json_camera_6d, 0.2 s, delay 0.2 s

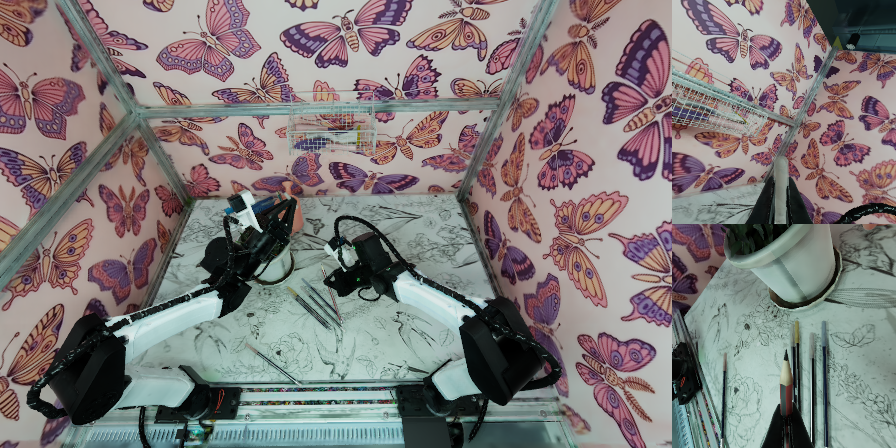R -22 160 799, -74 24 63, 59 -21 78, 6. L -105 -50 662, 57 -81 17, 56 22 -80, 8. Camera 864, -2 -64 -77
{"right": {"position": [-0.022, 0.160, 0.799], "rotation": [-0.318, -0.948, -0.014, 0.594, -0.211, 0.776], "gripper": 0.006}, "left": {"position": [-0.105, -0.050, 0.662], "rotation": [-0.607, -0.547, -0.576, 0.558, 0.223, -0.799], "gripper": 0.008}}

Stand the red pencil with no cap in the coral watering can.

{"right": {"position": [-0.024, 0.163, 0.799], "rotation": [-0.329, -0.944, -0.026, 0.582, -0.224, 0.781], "gripper": 0.000}, "left": {"position": [-0.089, -0.029, 0.694], "rotation": [-0.535, -0.647, -0.542, 0.571, 0.196, -0.797], "gripper": 0.000}}
